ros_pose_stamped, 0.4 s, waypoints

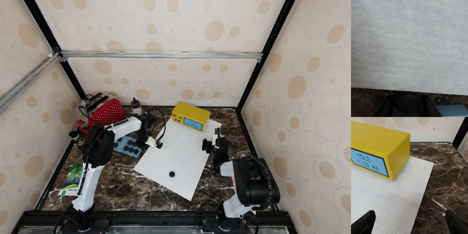R 389 -310 88, 90 -8 -42, -7 -100 4, 94. L 386 96 13, -2 0 -100, -94 34 2, 39. Camera -115 -70 845, 67 -2 -74, -1 -100 2
right_pose: {position: {x: 0.3886, y: -0.3102, z: 0.0884}, orientation: {x: 0.843, y: -0.021, z: 0.536, w: 0.036}}
right_gripper: {position: 0.0940}
left_pose: {position: {x: 0.3859, y: 0.0959, z: 0.0135}, orientation: {x: 0.575, y: -0.818, z: -0.007, w: 0.008}}
left_gripper: {position: 0.0386}

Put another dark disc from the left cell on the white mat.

right_pose: {position: {x: 0.3886, y: -0.3103, z: 0.0885}, orientation: {x: 0.843, y: -0.022, z: 0.536, w: 0.036}}
left_pose: {position: {x: 0.3877, y: 0.0951, z: 0.0221}, orientation: {x: 0.576, y: -0.817, z: -0.006, w: 0.005}}
left_gripper: {position: 0.0221}
